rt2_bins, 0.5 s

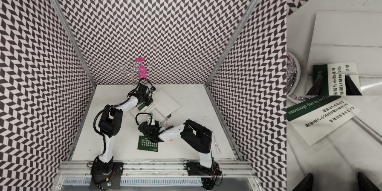R 308 15 35, 83 -1 -56, 4 -100 8, 65. L 473 15 102, 45 -50 -74, -75 -66 -1, 36. Camera -108 61 881, 63 1 -78, 0 -100 -1

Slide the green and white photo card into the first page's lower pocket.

0 128 128 128 128 128 128 76 132 123 120 130 130 128 152
